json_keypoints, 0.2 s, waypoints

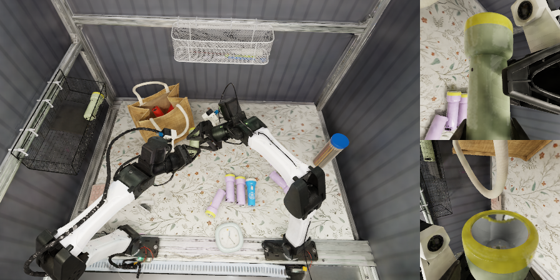R 328 70 267, -5 88 -48, -2 -48 -88, 55. L 281 67 260, 55 -70 -46, 1 -54 84, 38. Camera -98 6 968, 53 1 -85, 2 -100 0
{"right": {"points": [334.0, -35.1, 324.6, 328.6, 88.0, 299.9, 327.1, 52.2, 234.4]}, "left": {"points": [215.1, 151.2, 315.1, 281.1, 51.4, 284.5, 280.3, 82.9, 235.4]}}

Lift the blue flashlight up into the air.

{"right": {"points": [332.4, -54.5, 329.7, 326.7, 68.9, 305.8, 325.3, 32.7, 239.2]}, "left": {"points": [211.6, 157.6, 322.4, 277.9, 67.7, 277.4, 277.8, 78.6, 260.1]}}
